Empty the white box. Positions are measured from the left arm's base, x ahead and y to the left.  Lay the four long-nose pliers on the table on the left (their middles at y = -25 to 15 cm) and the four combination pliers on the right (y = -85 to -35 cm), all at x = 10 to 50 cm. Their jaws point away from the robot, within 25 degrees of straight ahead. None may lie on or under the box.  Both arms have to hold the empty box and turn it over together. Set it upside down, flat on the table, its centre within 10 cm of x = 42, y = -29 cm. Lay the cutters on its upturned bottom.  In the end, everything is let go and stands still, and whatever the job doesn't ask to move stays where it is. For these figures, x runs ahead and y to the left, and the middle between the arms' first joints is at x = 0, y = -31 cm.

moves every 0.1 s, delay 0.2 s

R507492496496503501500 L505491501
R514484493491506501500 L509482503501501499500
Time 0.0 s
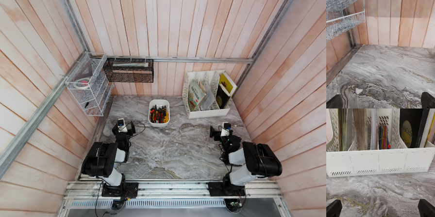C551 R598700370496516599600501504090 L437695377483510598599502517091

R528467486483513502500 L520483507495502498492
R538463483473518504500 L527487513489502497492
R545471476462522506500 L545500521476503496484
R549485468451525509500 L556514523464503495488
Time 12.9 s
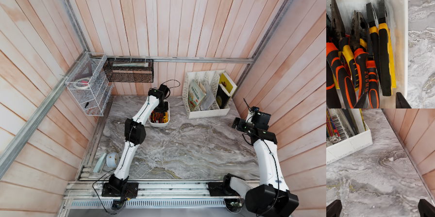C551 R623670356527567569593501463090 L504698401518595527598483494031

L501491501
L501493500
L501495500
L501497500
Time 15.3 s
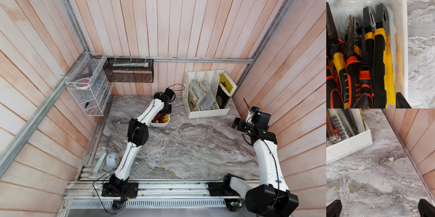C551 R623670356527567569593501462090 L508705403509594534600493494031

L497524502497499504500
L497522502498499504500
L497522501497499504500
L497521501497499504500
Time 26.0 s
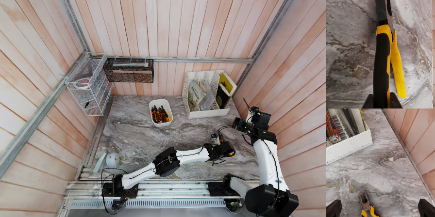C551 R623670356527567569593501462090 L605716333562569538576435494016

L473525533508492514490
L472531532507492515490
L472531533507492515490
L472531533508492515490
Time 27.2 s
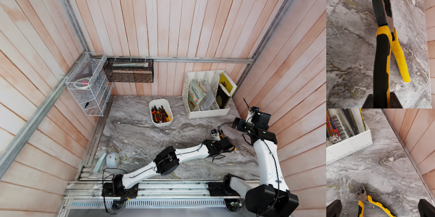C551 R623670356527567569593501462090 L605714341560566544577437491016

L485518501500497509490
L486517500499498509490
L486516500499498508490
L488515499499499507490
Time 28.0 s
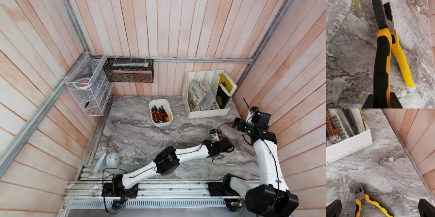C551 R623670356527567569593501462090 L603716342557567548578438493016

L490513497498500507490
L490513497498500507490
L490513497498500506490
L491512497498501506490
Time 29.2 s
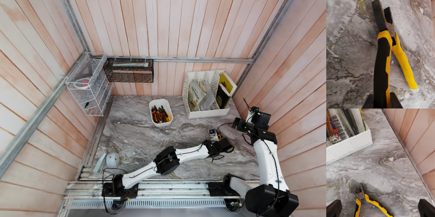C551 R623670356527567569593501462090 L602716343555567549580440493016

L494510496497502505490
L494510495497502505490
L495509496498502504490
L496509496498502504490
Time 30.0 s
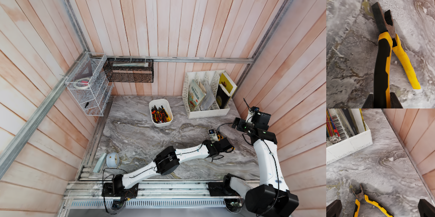C551 R623670356527567569593501462090 L601717343553569550581442494017

L499507495497502502490
L500506495497502501490
L500506495497502501490
L503506496498501500490
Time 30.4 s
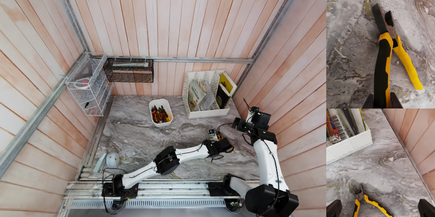C551 R623670356527567569593501462090 L600717343552569550582443493017

L506506496499501499490
L511505498502501497490
L517505500505501496490
L524505502508501493490
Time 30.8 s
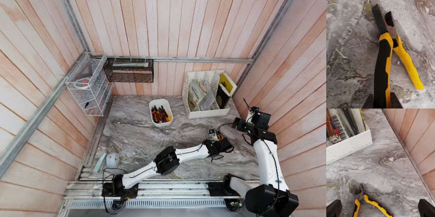C551 R623670356527567569593501462090 L600717343552569550582444492017

L530504504511502491490
L531504502510502490490
L531503500508502489490
L527502497506503489490
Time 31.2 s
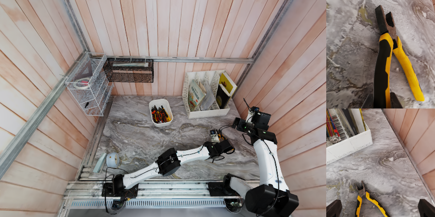C551 R623670356527567569593501462090 L604720346552563558582444488017

L524500495504504490490
L520498493501504491490
L519497492500504491490
L517497492499504491490
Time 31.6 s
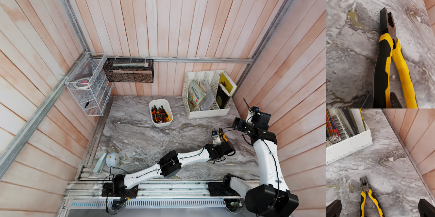C551 R623670356527567569593501462090 L607722348553558562580443484017

L516496491499504492490
L516496491498504492490
L515496491498504492490
L515496491498504492490
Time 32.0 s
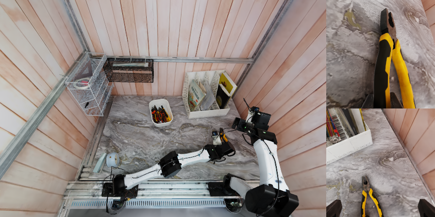C551 R623670356527567569593501462090 L608722348554556563580442484017

L515496491498504492490
L514496491497504493490
L514496491497504493490
L514496491497504493490
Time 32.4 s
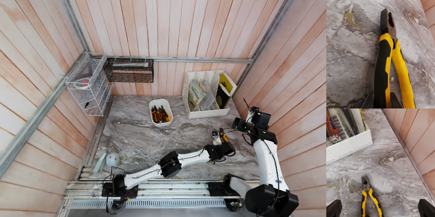C551 R623670356527567569593501462090 L608722348553556564580442484017

L514496491497504492490
L514496491497504492490
L511496492497504493514
L509494493497504494513
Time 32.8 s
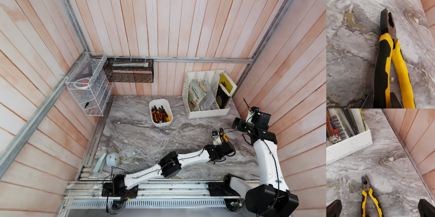C551 R623670356527567569593501462090 L608722348554555564579442484017

L507494493496504495511
L504495493496504497500
L503477492497504495500
L503459491498503492500
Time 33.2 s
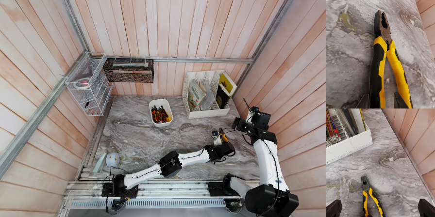C551 R623670356527567569593501462090 L609721348556553564577439483027

L500446487498503491500
L502432485499503487500
L494421486499502485500
L489409489500501481500
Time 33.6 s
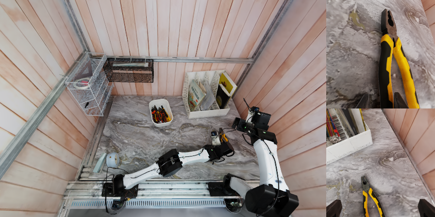C551 R623670356527567569593501462090 L604721346552559562581444484027

L477408503498498480500
L471407517497496478500
L463413532496493478500
L456423541495491480500
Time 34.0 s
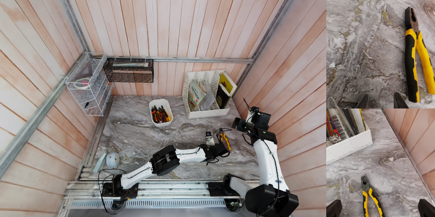C551 R623670356527567569593501462090 L588718344545567559587451489027

L454432541495491482500
L454439536494493484500
L454442533494494486500
L454442534494494487500
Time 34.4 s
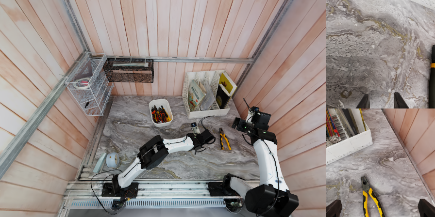C551 R623670356527567569593501462090 L564714359535574558588454506027

L454443535495493488500
L452446536495494489500
L450451535495494491500
L449455535495495492500
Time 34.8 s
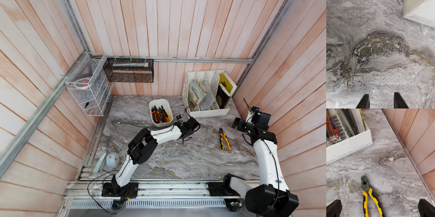C551 R623670356527567569593501462090 L540711371524582551588460523027

L450454536496495492500
L452451539497495492500
L459446541500496490500
L463450541502496490500
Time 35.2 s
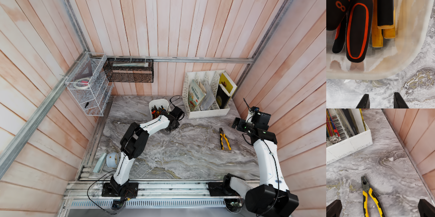C551 R623670356527567569593501462090 L515713381512591539587472540027

L463458544506494493500
L464466544507494495500
L473470545511495496500
L481474539510498496500
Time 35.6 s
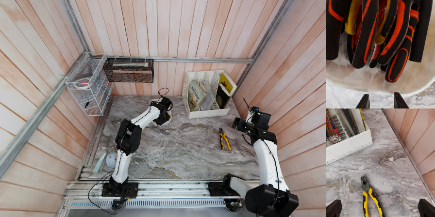C551 R623670356527567569593501462090 L501707387512595529584475548027

L494473530510500495500
L503468528512501493500
L506467525513500493500
L508468525513500493500
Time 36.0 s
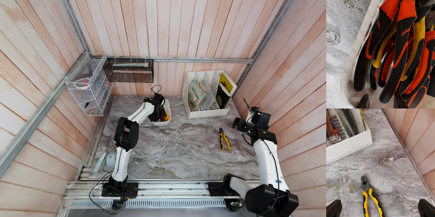C551 R623670356527567569593501462090 L492709392508596526584479551027

L509468524513500493500
L510468524513500493500
L510468524513499493500
L511469524513499493500
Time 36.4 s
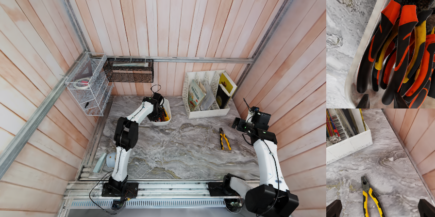C551 R623670356527567569593501462090 L491709392509596526584479550027

L511469524513499493500
L511471521513500493500
L511477517511500494500
L509481511508500495500
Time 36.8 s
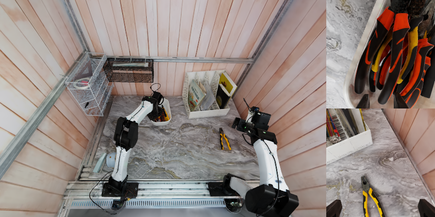C551 R623670356527567569593501462090 L492706395510595530583475550027

L507483507506500496500
L505485503504500497500
L504487502503500498500
L503491500
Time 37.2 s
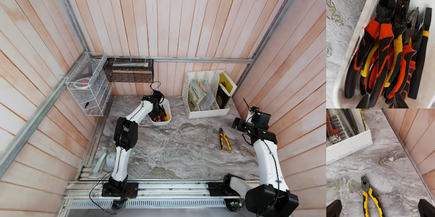C551 R623670356527567569593501462090 L493704398513593535582470548027

L502497499
L500502498
L500504498
L499504498
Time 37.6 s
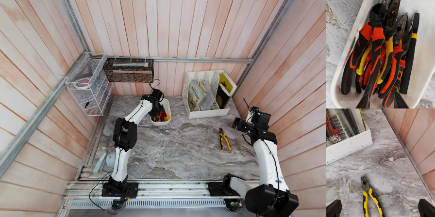C551 R623670356527567569593501462090 L494701399514592537582468548027

L499504498
L499504498
L499504498
L499504498
L499503498
L499503498
L499503498
L499503499
L500503499
L500503499
L500503500
L500503500
L499504501500502500500
L498505502500504499500
L498507503500508498505
L497508505501511498505
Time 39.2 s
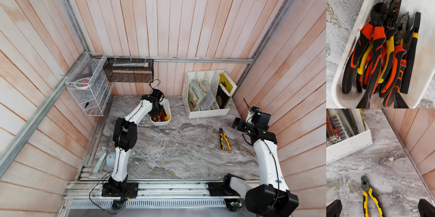C551 R623670356527567569593501462090 L494701398515592537582468548027

L495510509502515497500
L495512511503518497500
L498516512503517497500
L502522513503514498500
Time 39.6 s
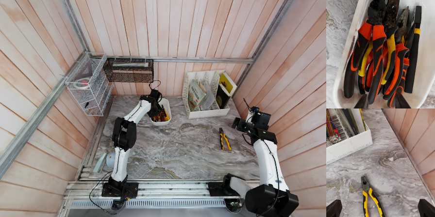C551 R623670356527567569593501462090 L492703399520592534586467539030

L506526512502510498500
L507530511500506499500
L506526510500504499500
L505520509
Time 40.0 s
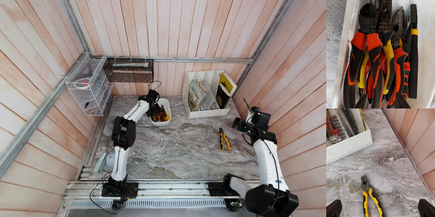C551 R623670356527567569593501462090 L493707401525591534589465530030

L504513508
L503509507
L502508505
L502509504
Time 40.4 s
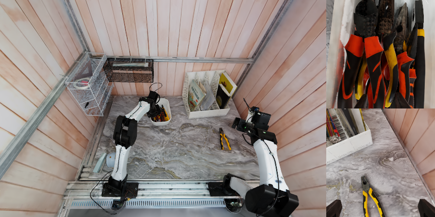C551 R623670356527567569593501462090 L493710403526591533589464529030

L502509504
L501509503
L500506502
L499502501
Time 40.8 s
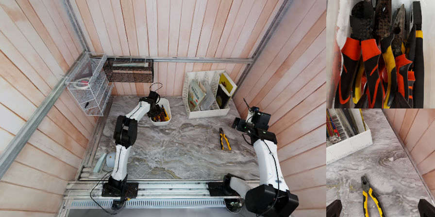C551 R623670356527567569593501462090 L494712403526590533589464528030

L498501500
L498501500
L498501500
hold
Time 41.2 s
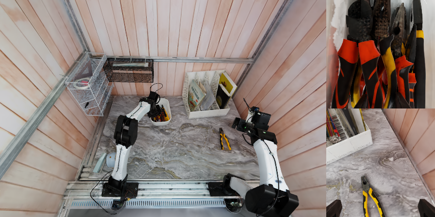C551 R623670356527567569593501462090 L494712404527590533589463527030

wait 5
L499501500500499501470
L500501499500500500470
L498502498499499501484
L500500498499499501486
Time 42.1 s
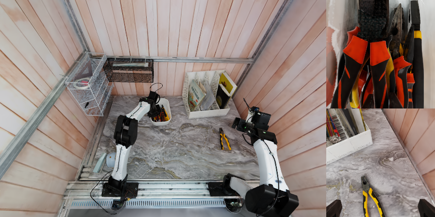C551 R623670356527567569593501462090 L494712404528590534589463527015

L500500498499499501486
L500500498499500501486
hold
hold
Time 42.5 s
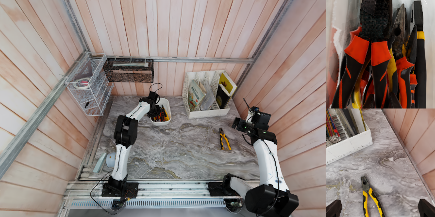C551 R623670356527567569593501462090 L494713404528590534589463527015

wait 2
L500495499500499509490
L500490500501499517490
L499480501502498533490
L499470501504498544490
L498448497513499550490
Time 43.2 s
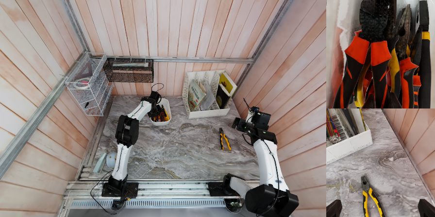C551 R623670356527567569593501462090 L493713404513594532593477529015

L493429490521501553490
L486420469521501539490
L485415459521502525490
L489433447515503510490
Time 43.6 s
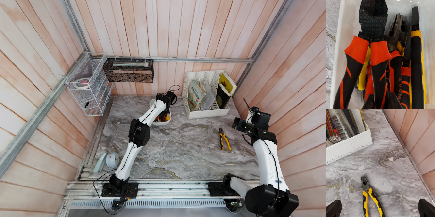C551 R623670356527567569593501462090 L498702400473586544596520521015

L497443446513503501490
L507461445511503495490
L516480442507504493490
L519493437504505491490
